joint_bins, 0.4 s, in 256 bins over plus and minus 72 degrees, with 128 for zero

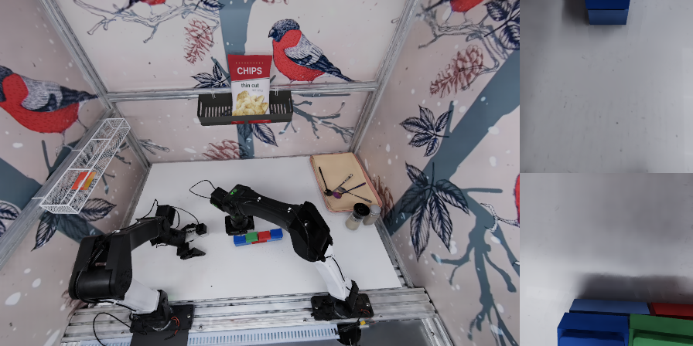R joints 54 125 109 -73 1 46, 256 38 86, 1 3 -100, 10 -99 -3, 0. L joints 2 90 41 -37 42 84, 237 196 42, 5 -67 -74, -100 -9 1, 71. Camera -125 -28 871, 66 -2 -75, -5 -100 -2

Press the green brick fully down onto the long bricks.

128 131 117 141 128 128 0 128 128 128 128 128 128 204
